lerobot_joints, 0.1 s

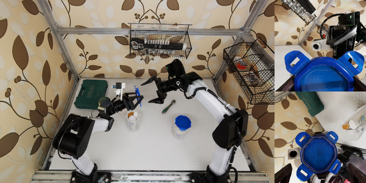R joints 27 108 106 -49 -48 82, 355 20 286, 3 86 -52, -58 -40 -71, 95. L joints -18 97 37 70 45 -46, 353 64 263, 43 -89 16, -74 -25 62, 86. Camera -134 67 885, 64 1 -77, 1 -100 0
{"right_j1.pos": 27.0, "right_j2.pos": 108.4, "right_j3.pos": 105.7, "right_j4.pos": -49.3, "right_j5.pos": -47.9, "right_j6.pos": 81.6, "right_grip.pos": 100, "left_j1.pos": -18.1, "left_j2.pos": 96.7, "left_j3.pos": 37.3, "left_j4.pos": 69.8, "left_j5.pos": 45.0, "left_j6.pos": -46.0, "left_grip.pos": 90}

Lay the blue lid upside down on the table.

{"right_j1.pos": 27.4, "right_j2.pos": 109.3, "right_j3.pos": 106.1, "right_j4.pos": -49.6, "right_j5.pos": -49.1, "right_j6.pos": 81.8, "right_grip.pos": 100, "left_j1.pos": -18.1, "left_j2.pos": 96.7, "left_j3.pos": 37.3, "left_j4.pos": 69.8, "left_j5.pos": 45.0, "left_j6.pos": -45.8, "left_grip.pos": 83}
